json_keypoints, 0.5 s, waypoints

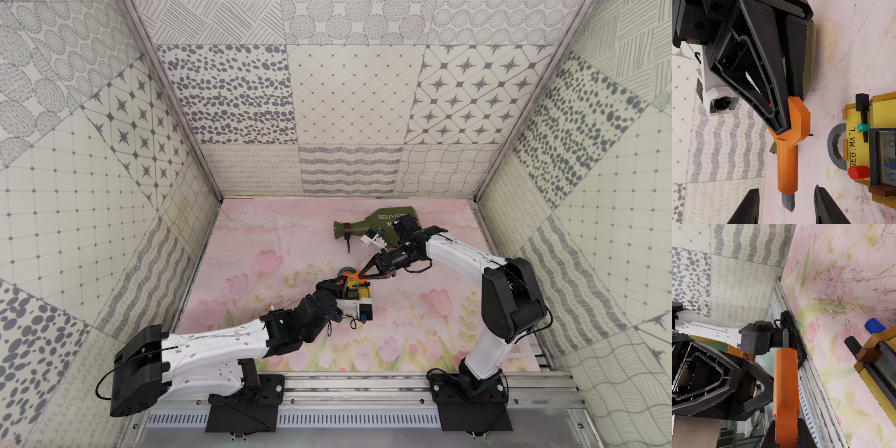R 252 -18 186, -31 90 -32, 28 -24 -93, 10. L 219 37 196, 79 -49 -36, -45 -6 -89, 34. Camera -128 62 882, 63 0 -77, 0 -100 0
{"right": {"points": [288.9, -125.5, 224.9, 247.8, -14.5, 200.3, 256.1, -21.5, 172.6]}, "left": {"points": [123.9, 96.4, 239.3, 207.0, 35.7, 171.9, 231.0, 39.1, 219.9]}}

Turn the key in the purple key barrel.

{"right": {"points": [288.9, -125.5, 224.9, 249.2, -15.6, 195.8, 254.7, -20.4, 177.2]}, "left": {"points": [141.2, 84.9, 230.1, 224.0, 24.3, 162.1, 248.6, 27.9, 211.0]}}
